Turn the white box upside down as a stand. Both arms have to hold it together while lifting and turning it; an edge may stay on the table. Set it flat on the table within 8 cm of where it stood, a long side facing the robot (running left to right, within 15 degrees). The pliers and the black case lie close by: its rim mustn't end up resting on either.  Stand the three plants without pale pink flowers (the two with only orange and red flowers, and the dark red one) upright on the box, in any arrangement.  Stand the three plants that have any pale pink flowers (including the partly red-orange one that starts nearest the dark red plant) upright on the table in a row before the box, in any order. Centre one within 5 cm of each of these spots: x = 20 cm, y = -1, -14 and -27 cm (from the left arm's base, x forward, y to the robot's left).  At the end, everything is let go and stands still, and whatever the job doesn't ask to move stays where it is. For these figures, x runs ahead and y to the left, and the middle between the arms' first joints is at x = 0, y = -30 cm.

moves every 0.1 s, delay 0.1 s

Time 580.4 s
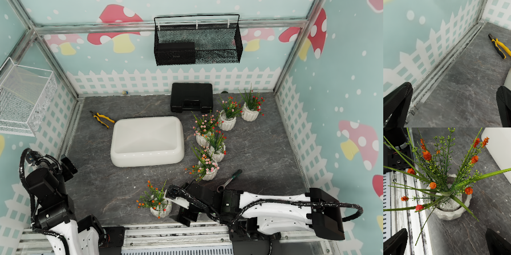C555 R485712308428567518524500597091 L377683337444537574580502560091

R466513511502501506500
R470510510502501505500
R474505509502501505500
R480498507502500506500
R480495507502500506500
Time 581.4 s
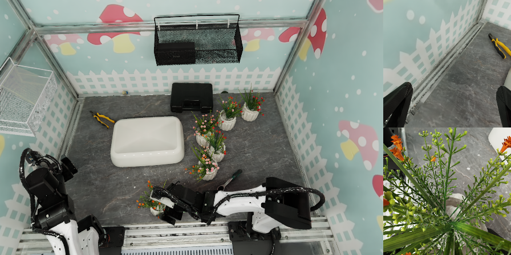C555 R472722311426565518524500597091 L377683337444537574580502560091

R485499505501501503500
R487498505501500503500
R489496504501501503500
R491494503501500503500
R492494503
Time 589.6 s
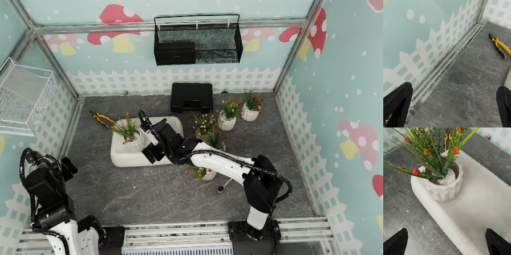C555 R463693362441565548562500578091 L377683338444537574580502560091

R533490478501506502500
R534493478501506501500
R535494479501507501500
R536498478500507500500
R537501477500507499500
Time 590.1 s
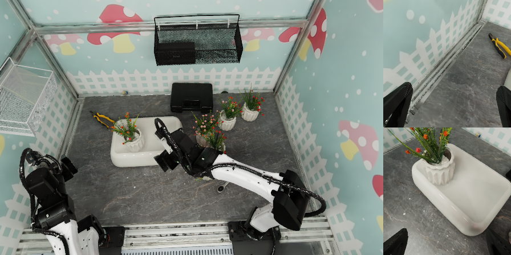C555 R477689353441562552566500575091 L377683338444537574580502560091

R538503478499507498500
R539505478499507498500
R540506479499508498500
R541509479499508498500
R541510479499508497500
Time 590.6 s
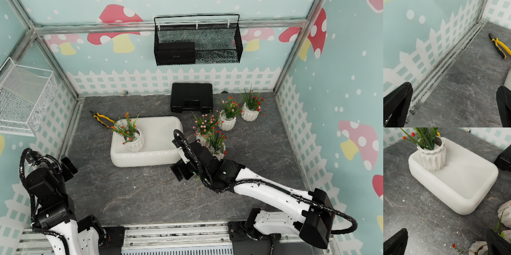C555 R492688345444561556571501571091 L377683338444537574580502560091

R541511480499508497500
R541512481498509497500
R542515482498509496500
R543516482498510496500
R544519483498510496500
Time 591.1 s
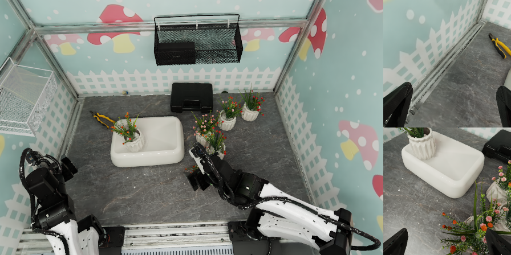C555 R507689337447560560576501565091 L377683338444537574580502560091

R545520485498510496500
R544523488498511495500
R540523491497511495500
R533520494498509495500
R528520497498508495500
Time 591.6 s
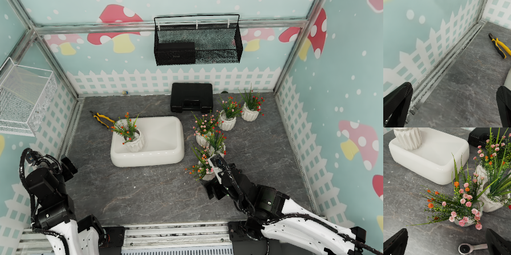C555 R522694331452559565581502558091 L377683338444537574580502560091

R524518499498508496500
R522516500498508496500
R518514500499507496500
R516512500499506497500
R515511501499505497500
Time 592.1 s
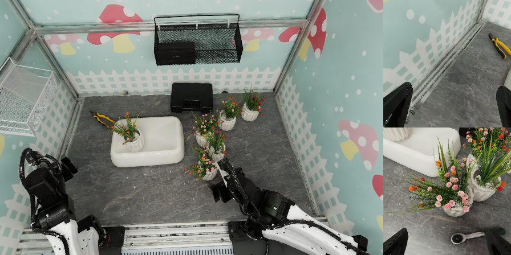C555 R528698331457560567585502553091 L377683338444537574580502560091

R512508501499505497500
R510509501499504497500
R509510501499503497500
R511510502499504498500
R508507502499503498500
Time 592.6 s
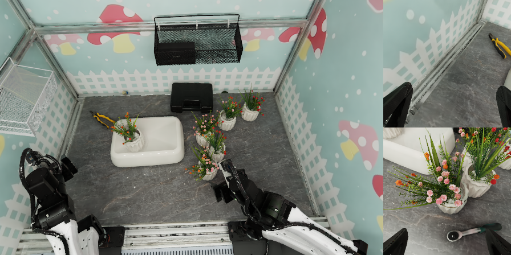C555 R531701331460561569587501549091 L377683338444537574580502560091

R505505500
R502505499
R501505499
R502505499
R501504499
R501504499
R501503499
R501503499
R501503499
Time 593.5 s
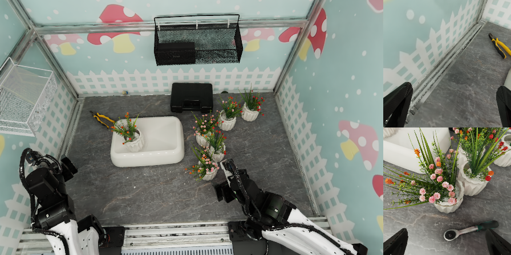C555 R533702332462561569588501547091 L377683338444537574580502560091

R500502500
hold
hold
hold
hold
